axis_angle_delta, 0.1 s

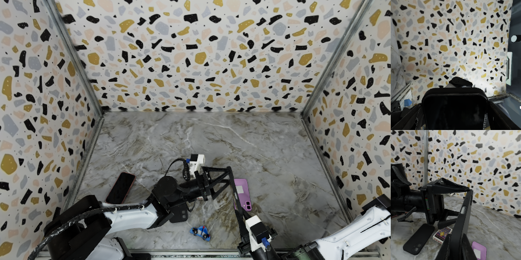R 77 -72 288, 92 40 2, 39 -91 17, 13. L 194 -43 274, 27 -94 19, -7 18 98, 74. Camera -138 62 889, 65 -1 -76, 0 -100 1

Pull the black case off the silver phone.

right position: -1.5 1.5 0.2; rotation: 0.62 0.47 0.62 7.1; gripper: 0.0
left position: 0.4 -0.4 0.7; rotation: 0.90 0.31 0.31 4.9; gripper: 6.0
